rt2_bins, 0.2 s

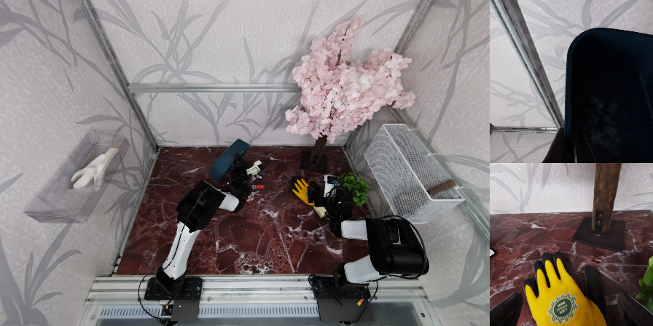R 380 -294 106, 93 12 -34, 10 -99 -8, 88. L 506 81 186, 97 19 14, 11 19 -98, 5. Camera -123 45 894, 64 0 -77, 0 -100 0

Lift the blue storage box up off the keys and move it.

0 128 128 128 128 128 128 0 126 133 130 122 132 128 255
